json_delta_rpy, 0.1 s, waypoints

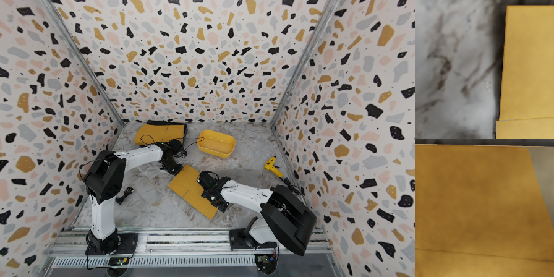R 168 -146 17, 13 4 -99, -58 -80 -11, 81. L 329 65 12, 1 -14 -99, -59 -80 11, 0. Camera -62 -91 791, 64 -3 -77, -3 -100 2

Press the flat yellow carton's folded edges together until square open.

{"right": {"position": {"x": 8.6, "y": 8.9, "z": 6.3}, "rotation": {"roll": 3.2, "pitch": -3.0, "yaw": 0.4}, "grip": 0.84}, "left": {"position": {"x": -6.3, "y": 0.1, "z": -4.2}, "rotation": {"roll": 0.9, "pitch": 0.9, "yaw": -0.5}}}
